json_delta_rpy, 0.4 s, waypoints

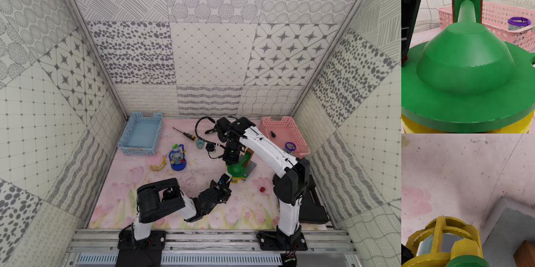R 297 -82 180, 1 -1 -100, 96 -29 1, 22. L 235 -85 119, 75 -66 -11, -66 -75 -1, 4. Camera -112 59 886, 63 0 -77, 1 -100 1

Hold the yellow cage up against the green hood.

{"right": {"position": {"x": 0.6, "y": 0.9, "z": 0.9}, "rotation": {"roll": 0.6, "pitch": 0.1, "yaw": -42.2}, "grip": 0.17}, "left": {"position": {"x": -0.1, "y": -0.7, "z": 3.1}, "rotation": {"roll": -0.7, "pitch": -0.3, "yaw": 0.4}, "grip": 0.00}}
